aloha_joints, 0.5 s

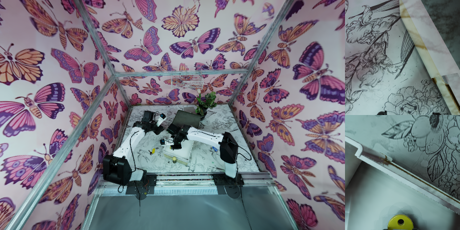R joints 58 113 93 -54 -13 -39, 203 87 102, -6 36 -93, 99 15 -1, 20. L joints -13 80 65 -43 20 28, 330 169 179, 43 -46 -78, -72 -69 1, 35. Camera -113 69 877, 63 1 -77, -1 -100 -3
[-0.229, 1.388, 1.139, -0.746, 0.347, 0.483, 0.38, 1.011, 1.972, 1.626, -0.949, -0.222, -0.679, 0.22]

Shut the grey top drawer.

[-0.227, 1.388, 1.144, -0.744, 0.351, 0.487, 0.39, 1.010, 1.979, 1.609, -0.922, -0.220, -0.682, 0.19]
